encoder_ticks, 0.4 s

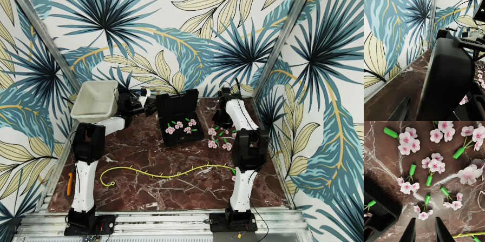R joints 1 117 105 -68 4 33, 433 -302 113, 14 -6 -99, -52 -86 -2, 26. L joints -14 135 95 34 53 0, 560 33 160, 39 -92 -8, -91 -39 11, 38. Camera -99 -74 880, 60 -2 -80, -2 -100 1
2064,3383,3238,1273,2090,2420,26,1894,3588,3127,2436,2654,2047,38

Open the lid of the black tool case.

2048,3457,3259,1270,2079,2524,24,1902,3636,3159,2513,2643,1868,42
